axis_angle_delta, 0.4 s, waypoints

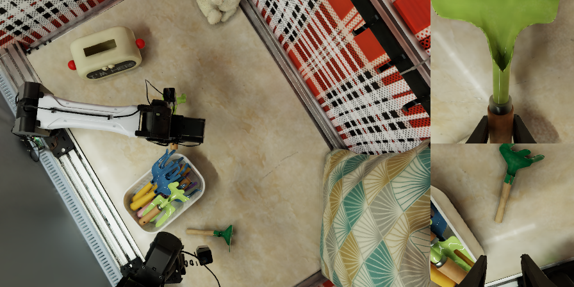R 191 -225 136, 23 -8 -97, -35 -94 -1, 36. L 341 66 77, 2 3 -100, 86 -51 0, 22. Camera 401 -72 892, 3 5 -100, 85 -52 0

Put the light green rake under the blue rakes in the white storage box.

right position: 0.5 -5.4 -0.7; rotation: -0.18 -0.08 -0.98 9.1; gripper: 3.7
left position: -1.0 0.2 8.1; rotation: -0.37 -0.51 -0.78 1.9; gripper: 0.0
